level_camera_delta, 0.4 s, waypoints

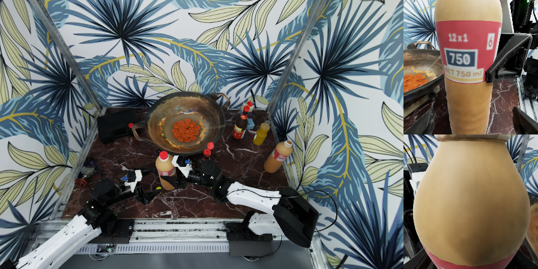R -113 661 309, -96 7 27, 27 2 96, 67. L -160 704 282, 91 1 40, 40 -2 -91, 92. Camera 902, 3 81 59, 100 -4 0

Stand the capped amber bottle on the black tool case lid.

R500500500500500500459 L541504525501498501501
